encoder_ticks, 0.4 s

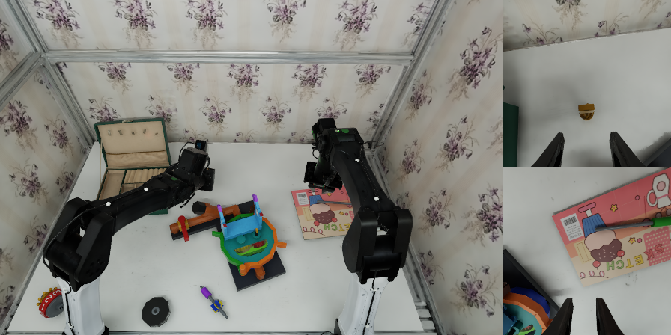R joints 5 113 109 -78 3 19, 402 -273 165, 16 -3 -99, -24 -97 -1, 22. L joints -29 114 82 -10 -14 -12, 494 78 120, 75 -13 -64, -18 -98 -1, 44. Camera -113 -62 867, 65 -1 -76, 0 -100 2
2102,3334,3286,1163,2087,2268,22,1716,3347,2984,1935,1883,1909,44

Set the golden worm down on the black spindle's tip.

2102,3334,3286,1163,2087,2268,22,1717,3426,3052,1939,1852,1874,44
